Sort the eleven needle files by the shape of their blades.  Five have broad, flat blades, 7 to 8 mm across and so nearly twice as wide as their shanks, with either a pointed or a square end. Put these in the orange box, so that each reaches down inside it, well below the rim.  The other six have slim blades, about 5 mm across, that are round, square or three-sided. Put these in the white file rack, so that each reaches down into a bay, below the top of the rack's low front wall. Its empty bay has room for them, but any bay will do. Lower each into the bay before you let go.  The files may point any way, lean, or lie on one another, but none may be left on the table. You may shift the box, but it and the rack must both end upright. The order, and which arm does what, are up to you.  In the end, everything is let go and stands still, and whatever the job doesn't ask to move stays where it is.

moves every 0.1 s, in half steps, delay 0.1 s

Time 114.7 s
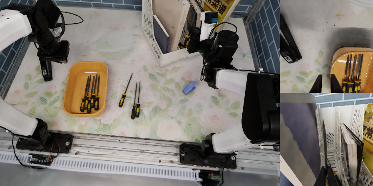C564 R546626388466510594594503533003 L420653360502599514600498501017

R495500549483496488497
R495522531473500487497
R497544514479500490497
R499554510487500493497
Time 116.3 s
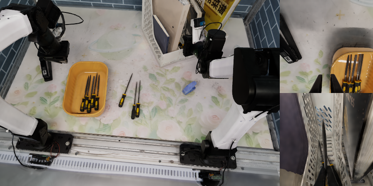C564 R547651394468533589594504533003 L420653360502599513600498501017

R493468509518498500517
R493464509518498500517
R493462509518498500513
R493464509516498500500
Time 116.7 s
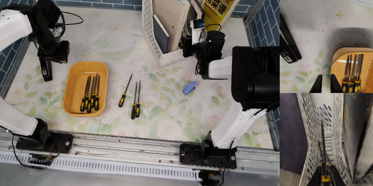C564 R547652395468532589594504533019 L420653360502599513600498501017

R493466509516498500500
R493468507514498501500
R493470507514498501500
R494478505510498501500
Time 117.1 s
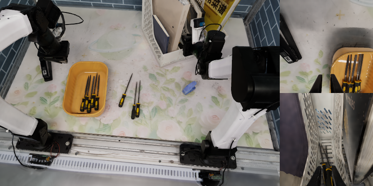C564 R546650395468528590594502533019 L420653360502599513600498501017

R496484502506500499500
R498492500
hold
hold
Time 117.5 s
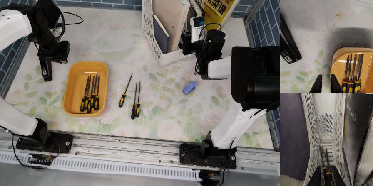C564 R545648396467526591594501534019 L420653360502599513600498501017

hold
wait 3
R510492477
R516486456
R520480434490502499500
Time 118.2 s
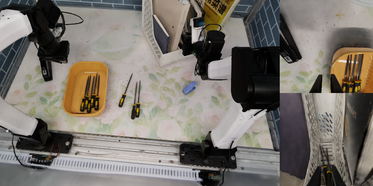C564 R546649392468527591594502533019 L420653360502599513600498501017

R521474426482504498500
R512482418474506496500
R506504411464506497500
R495534408455508496500
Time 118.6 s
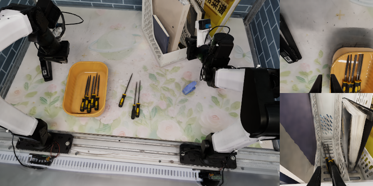C564 R548640381470531590595502531019 L420653360502599513600498501017

R485552407447508497500
R469560407445508497500
R465560409445512497500
R462562413445514497500
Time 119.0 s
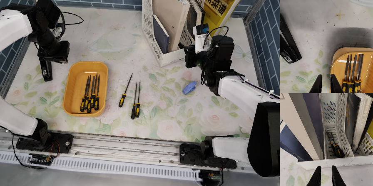C564 R542642368472548583596505529019 L420653360502599513600498501017

R460562417445516495500
R459556424445520495500
R457540432449522493500
R456524442453524492500
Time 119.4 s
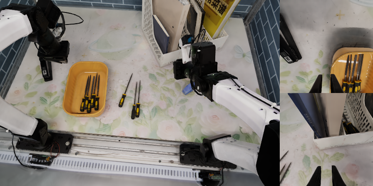C564 R531650356475568569596509525019 L420653360502599513600498501017

R455522446453524492500
R453530448449526491500
R453534446447526487500
R451530446449526487500
